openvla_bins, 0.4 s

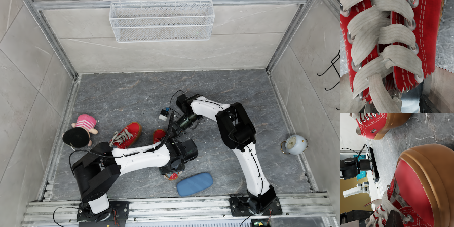R -18 118 921, -72 69 8, 30 20 93, 1. L 1 232 869, -3 42 91, 97 -19 12, 52. Camera 900, -1 -53 -85

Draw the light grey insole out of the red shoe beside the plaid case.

128 128 128 128 128 128 6 128 132 135 128 128 128 145
